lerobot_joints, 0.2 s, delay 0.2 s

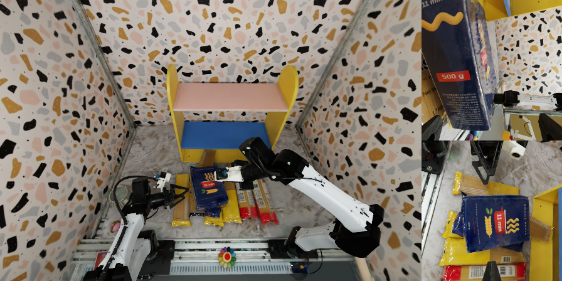R joints 50 79 90 -65 -16 -46, 181 -13 287, 16 61 -78, 95 11 28, 0. L joints 6 47 18 -18 71 -36, 188 165 149, 32 -92 -23, -7 -27 96, 95. Camera -126 59 880, 65 -2 -76, -1 -100 1
{"right_j1.pos": 50.0, "right_j2.pos": 79.1, "right_j3.pos": 90.0, "right_j4.pos": -64.5, "right_j5.pos": -15.8, "right_j6.pos": -46.4, "right_grip.pos": 0, "left_j1.pos": 6.3, "left_j2.pos": 47.0, "left_j3.pos": 18.1, "left_j4.pos": -17.7, "left_j5.pos": 71.3, "left_j6.pos": -35.9, "left_grip.pos": 100}

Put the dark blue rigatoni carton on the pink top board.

{"right_j1.pos": 50.0, "right_j2.pos": 79.1, "right_j3.pos": 90.0, "right_j4.pos": -64.5, "right_j5.pos": -15.8, "right_j6.pos": -46.4, "right_grip.pos": 0, "left_j1.pos": 7.0, "left_j2.pos": 50.2, "left_j3.pos": 15.4, "left_j4.pos": -15.0, "left_j5.pos": 70.8, "left_j6.pos": -42.5, "left_grip.pos": 100}
